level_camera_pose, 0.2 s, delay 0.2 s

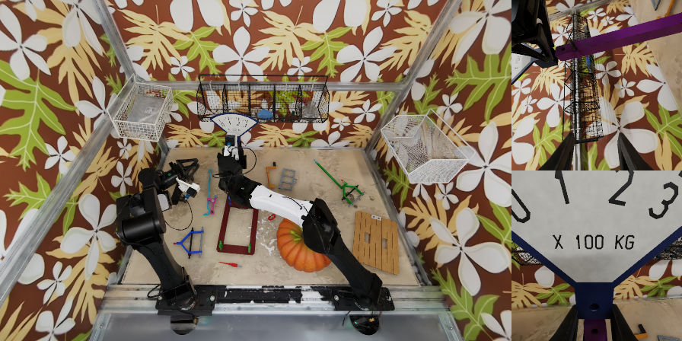R -75 570 583, 10 -2 100, 100 1 -9, 30. L -241 651 558, 78 -5 62, -10 97 21, 41. Camera 881, 0 78 63, 100 0 0
R481642396510498600600501491030 L440663390578495562490597521041

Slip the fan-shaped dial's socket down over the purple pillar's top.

R481643396510498600600501490000 L440663390578495562490597521042
